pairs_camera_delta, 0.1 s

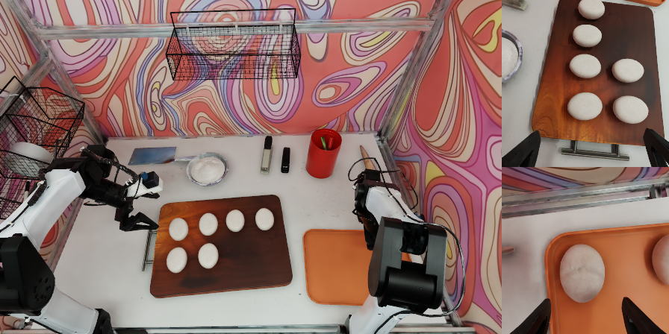R 379 206 838, 49 60 62, -13 76 -63, 71. L -267 119 797, 66 42 62, 17 72 -67, 98. Camera 854, -4 -63 -78

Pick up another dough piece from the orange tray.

R: position x=+8 y=-1 z=+0 rotation rx=-0.3 ry=+1.8 rz=-0.4 grip=-1 | L: position x=+0 y=+0 z=+0 rotation rx=-0.1 ry=+0.0 rz=+0.0 grip=+1
